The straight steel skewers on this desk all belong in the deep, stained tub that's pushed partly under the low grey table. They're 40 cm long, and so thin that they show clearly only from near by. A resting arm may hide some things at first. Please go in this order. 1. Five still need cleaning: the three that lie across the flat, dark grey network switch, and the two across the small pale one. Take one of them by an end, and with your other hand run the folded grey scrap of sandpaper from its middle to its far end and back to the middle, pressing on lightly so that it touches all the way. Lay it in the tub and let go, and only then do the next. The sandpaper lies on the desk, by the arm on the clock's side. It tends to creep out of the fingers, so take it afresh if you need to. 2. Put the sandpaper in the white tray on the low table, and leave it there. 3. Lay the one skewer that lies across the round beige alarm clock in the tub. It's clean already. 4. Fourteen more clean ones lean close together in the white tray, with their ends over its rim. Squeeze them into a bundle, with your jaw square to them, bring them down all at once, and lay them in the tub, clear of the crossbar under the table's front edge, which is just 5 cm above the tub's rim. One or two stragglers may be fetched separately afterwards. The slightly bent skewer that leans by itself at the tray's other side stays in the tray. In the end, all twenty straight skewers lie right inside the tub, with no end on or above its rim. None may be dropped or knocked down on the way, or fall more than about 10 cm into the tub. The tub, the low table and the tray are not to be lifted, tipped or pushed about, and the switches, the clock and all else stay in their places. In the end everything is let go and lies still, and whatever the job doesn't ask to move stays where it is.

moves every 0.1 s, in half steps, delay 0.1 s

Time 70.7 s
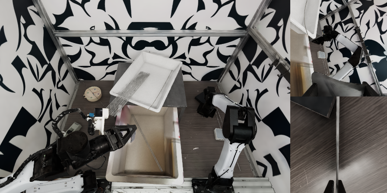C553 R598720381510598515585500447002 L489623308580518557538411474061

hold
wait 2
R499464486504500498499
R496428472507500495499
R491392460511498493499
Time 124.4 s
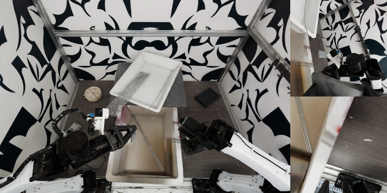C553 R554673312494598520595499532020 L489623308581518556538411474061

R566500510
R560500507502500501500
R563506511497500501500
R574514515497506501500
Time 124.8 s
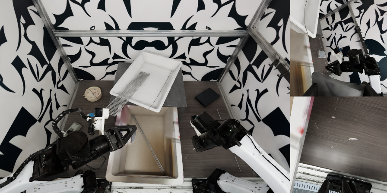C553 R566675316498598521597496525020 L489623308581518556538411474061

R555508509
R551510509499498502500
R553510512500498504500
R569518517498504503500
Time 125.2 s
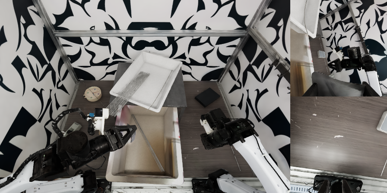C553 R578677318502598518598494518020 L489623308581518556538411474061

R548512517
R544512512503496506500
R552514507505498507500
R570520504503506506500
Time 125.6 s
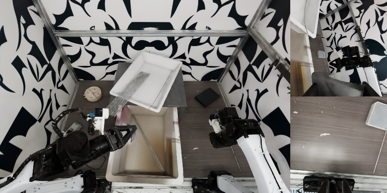C553 R590681318504599515599494512020 L489623308581518556538411474061

R548512505506500506500
R544512500508496507500
R549514491508498507500
R564520482508504507500
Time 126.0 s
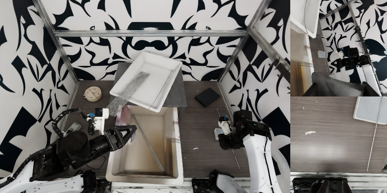C553 R601684316504599513600495505020 L489623308581518556538411474061

R545512489509500505500
R542516487510496506500
R545522482511494504500
R557530470510500506500
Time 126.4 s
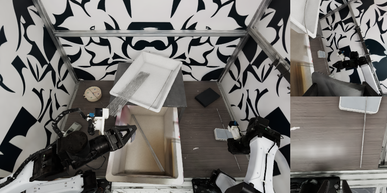C553 R611688311504599513600497498020 L489623308581518556538411474061

R541522482510494503500
R538526487511488502500
R540534484513486501500
R545542475512490503500
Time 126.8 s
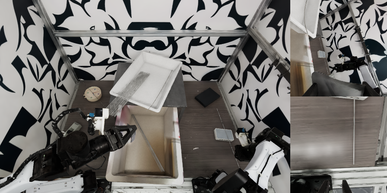C553 R618694305502599512600498497020 L489623308581518556538411474061

R538532483512490500500
R534528494513486498500
R529524498514486496500
R525526496512490500500
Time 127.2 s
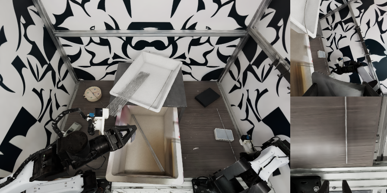C553 R624700299501599513600499499020 L489623308581518556538411474061

R522522499510490499500
R518516501510492499500
R514512504510494499500
R511510504510496499500
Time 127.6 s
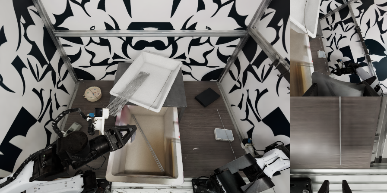C553 R627704297501599513600499502020 L489623308581518556538411474061

R509510505509496501500
R507510504511498502500
R508510502511498502500
R504506505511498502500
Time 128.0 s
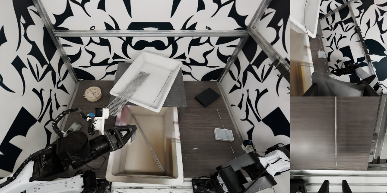C553 R629706296501599513600498503020 L489623308581518556538411474061

R500502507509498501500
R497498510508498502500
R495498509508500502500
R495496509510500503500
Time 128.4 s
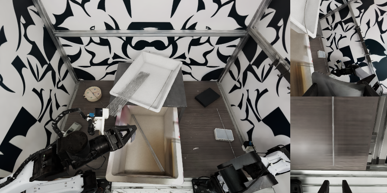C553 R630707296502599513600497505020 L489623308581518556538411474061

R495496509510502503500
R495496509508502502500
R496498507
R497498505
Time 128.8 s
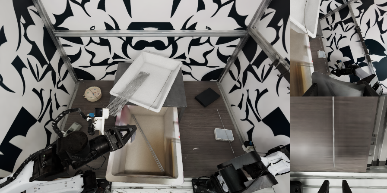C553 R630706297501599517600498504020 L489623308581518556538411474061

hold
hold
hold
hold
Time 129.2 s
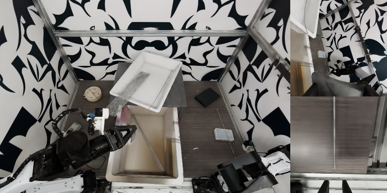C553 R630706297501598518600498504020 L489623308581518556538411474061

R499520513
R497536526
R496544530
R504542528
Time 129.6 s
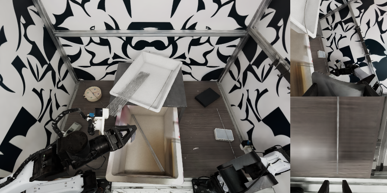C553 R627710300499598518600500505020 L489623308581518556538411474061

R511538520
R513532517
R511526513
R511522509
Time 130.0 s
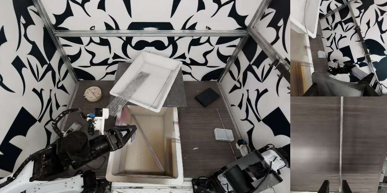C553 R627715302500598518600500504020 L489623308581518556538411474061

R510522506
R510522503
R508524502
R506522501
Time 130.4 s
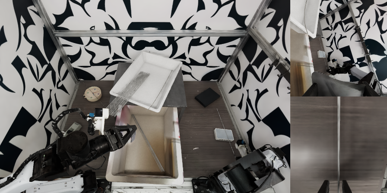C553 R628718303500598518600499503020 L489623308581518556538411474061

R506516501
R506508501
R506504501
R504504500
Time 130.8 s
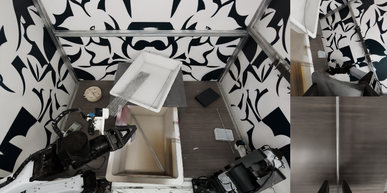C553 R628720303501598519600498503020 L489623308581518556538411474061

R504504500
R503504499
R504502498
R504500498
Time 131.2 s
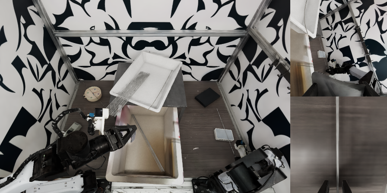C553 R628720303501598518600499503020 L489623308581518556538411474061

R504500498
hold
hold
hold
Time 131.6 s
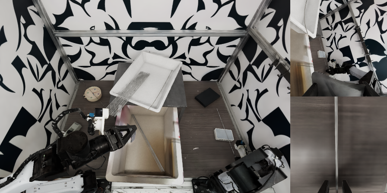C553 R628721303501598517600499503020 L489623308581518556538411474061

hold
hold
R502498501500500500480
R502498501500500500480
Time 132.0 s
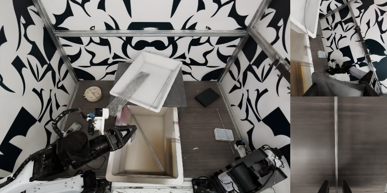C553 R628721303501599517600499503007 L489623308581518556538411474061

R502498501500500500493
hold
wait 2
R499462506504500500499
R494424510509500501499
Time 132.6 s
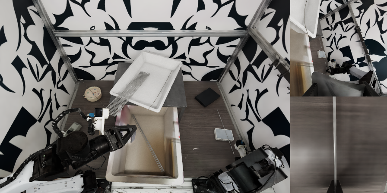C553 R629720303501599517600498503002 L489623308581518556538411474061

R488392525513500498499
R470382536515498497499
R441392554513498498499
R422402566510500499499
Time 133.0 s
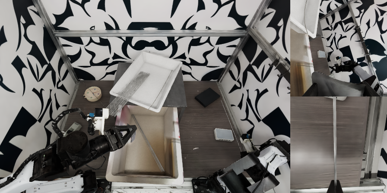C553 R629702309508597523599490506002 L489623308581518556538411474061

R411408566513504498499
R412408555514510496499
R411410534517516498499
R408410523522516501499
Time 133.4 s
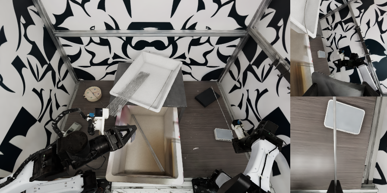C553 R614686322510594532598485512002 L489623308581518556538411474061

R401414507524514507499
R396418500524510510499
R405432493521508512499
R418448489515508514499
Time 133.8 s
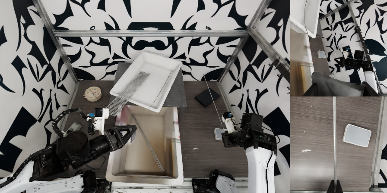C553 R595673324506589545598486515002 L489623308581518556538411474061

R430456489514510513499
R461470496510512510499
R459470495511510509499
R453468493513506510499
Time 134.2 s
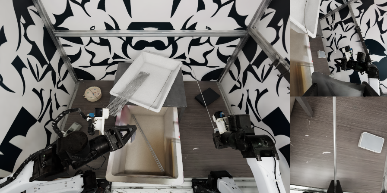C553 R585668322501588547598490516002 L489623308581518556538411474061

R435462492515496511499
R433462489515496514499
R435464488513500514499
R434468487511498513499
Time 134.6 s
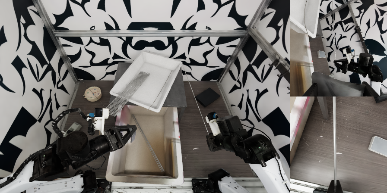C553 R571664318490587549596495529002 L489623308581518556538411474061

R435472485510498515499
R433476484508498514499
R429478482507496516499
R453480493506502513499
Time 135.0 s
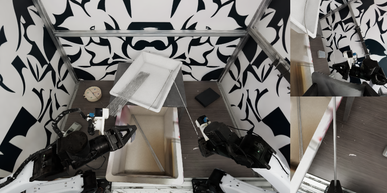C553 R560662313481586548592499539002 L489623308581518556538411474061

R457480487506502513499
R452478475508498514499
R438474459509488517499
R459478476507498516499
